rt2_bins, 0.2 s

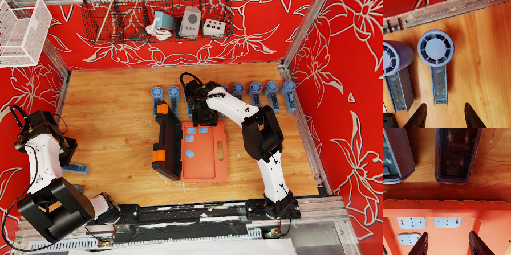R 345 -60 50, 0 0 -100, 0 -100 0, 48. L 190 463 117, 5 27 -96, 98 -21 -1, 47. Camera -103 5 888, 47 -1 -88, -3 -100 0

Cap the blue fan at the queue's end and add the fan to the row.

0 128 128 128 128 128 128 125 125 131 124 129 128 132 130
